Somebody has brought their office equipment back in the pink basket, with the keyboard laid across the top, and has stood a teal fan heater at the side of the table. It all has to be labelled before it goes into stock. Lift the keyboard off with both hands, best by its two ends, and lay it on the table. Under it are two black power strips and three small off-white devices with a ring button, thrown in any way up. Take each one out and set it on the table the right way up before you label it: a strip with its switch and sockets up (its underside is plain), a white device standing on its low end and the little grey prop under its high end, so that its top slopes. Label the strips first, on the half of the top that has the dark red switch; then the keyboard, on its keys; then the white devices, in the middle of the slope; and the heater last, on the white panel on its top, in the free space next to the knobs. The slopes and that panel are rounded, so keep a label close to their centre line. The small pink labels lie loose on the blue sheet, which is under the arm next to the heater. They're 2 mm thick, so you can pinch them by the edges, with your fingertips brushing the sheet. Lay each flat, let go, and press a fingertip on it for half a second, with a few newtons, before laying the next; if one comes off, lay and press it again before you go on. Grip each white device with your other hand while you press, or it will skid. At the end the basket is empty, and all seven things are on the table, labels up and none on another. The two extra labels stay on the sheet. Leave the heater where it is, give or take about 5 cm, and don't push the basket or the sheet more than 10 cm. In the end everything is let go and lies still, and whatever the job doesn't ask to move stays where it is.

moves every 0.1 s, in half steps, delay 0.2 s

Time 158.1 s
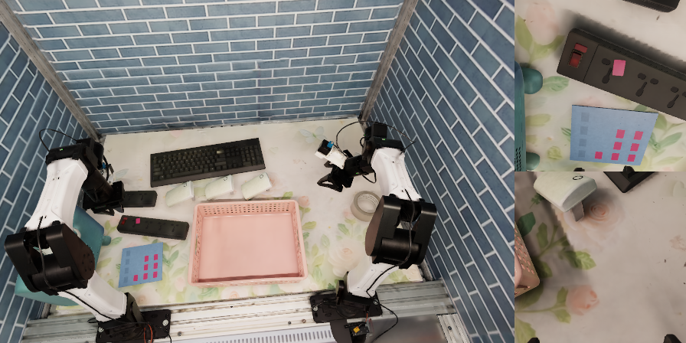C556 R550685370440575528543501590073 L393687338502600494596500527023

L546518452508506503500
L533504469509506504500
L531508475512504503500
L534518474512504503500
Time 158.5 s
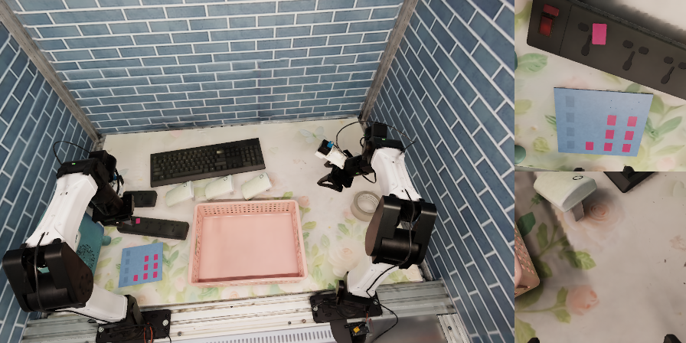C556 R550685370440575528543501590073 L400691330501600494597500523023

L540526462509506504500
L531514475511504502500
L523508487512502503500
L520508492512500503500
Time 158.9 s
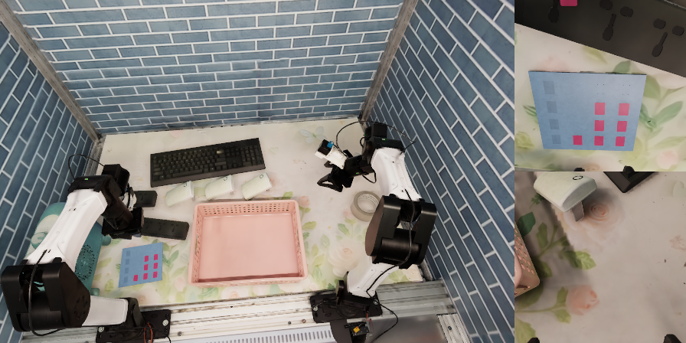C556 R550685370440575528543501590073 L407696323501600494598500519023

L520512487511502502500
L517508489509502501500
L512502496511500502500
L510500499509500501500
